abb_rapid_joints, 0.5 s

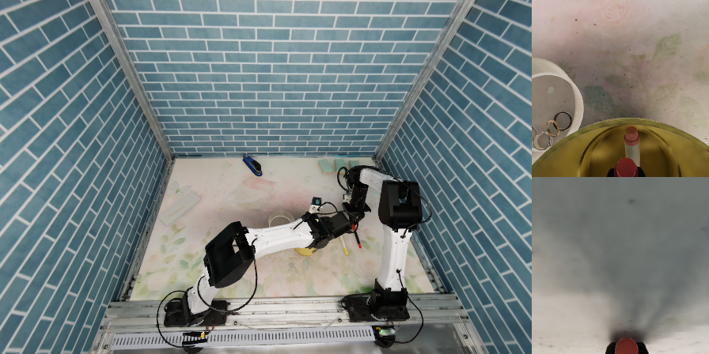R joints -2 130 95 -78 2 -3, 327 -316 14, -40 -1 -92, 2 -100 0, 11. L joints -68 117 95 -47 -31 -52, 255 -96 126, 60 -9 -80, -17 -98 -2, 10. Camera -121 89 876, 64 -3 -77, -2 -100 1
T_ROB_R: MoveAbsJ [-2.0,130.3,94.9,-77.9,1.6,-2.8], vmax, fine, tool0;
T_ROB_R: g_MoveTo 10.7;
T_ROB_L: MoveAbsJ [-68.0,117.0,95.5,-47.4,-31.4,-51.8], vmax, fine, tool0;
T_ROB_L: g_MoveTo 10.5;

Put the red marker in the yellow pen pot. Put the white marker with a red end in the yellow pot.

T_ROB_R: MoveAbsJ [-1.2,110.4,100.4,-92.0,-17.7,11.8], vmax, fine, tool0;
T_ROB_R: g_MoveTo 0.0;
T_ROB_L: MoveAbsJ [-68.3,113.2,101.1,-56.9,-33.4,-52.1], vmax, fine, tool0;
T_ROB_L: g_MoveTo 22.0;
